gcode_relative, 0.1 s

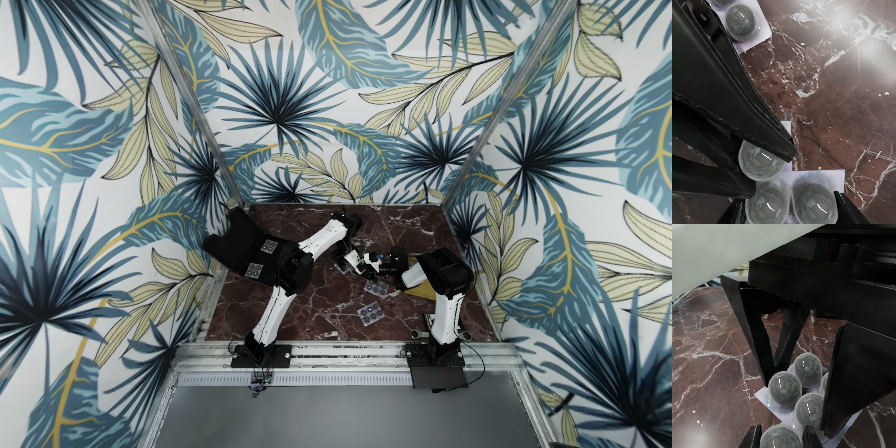R 305 -39 77, 8 98 -16, 100 -9 -2, 23. L 322 -2 81, -22 -15 -97, -63 77 3, 49. Camera -103 63 900, 62 -2 -78, -1 -100 2

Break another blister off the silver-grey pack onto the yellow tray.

T1 G91 G1 X-1.7 Y-1.2 Z0.1 A0.0 B0.0 C0.0 S19.4
T2 G91 G1 X0.0 Y0.0 Z0.0 A0.0 B0.0 C0.0 S46.5
